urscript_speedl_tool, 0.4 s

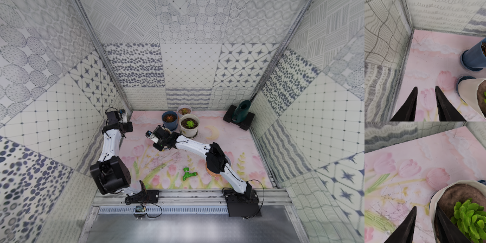R -190 769 410, -56 77 31, 41 -6 91, 35. L -379 676 492, -8 76 64, 99 -1 14, 36. Camera 887, 0 78 62, 100 0 0

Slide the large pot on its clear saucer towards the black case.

speedl(in_tool([0.065, 0.007, -0.078, 0.00, 0.00, 0.00]), a=5) # right
rq_move(153) # right
speedl(in_tool([0.000, 0.000, 0.000, 0.00, 0.00, 0.00]), a=5) # left
rq_move(154) # left
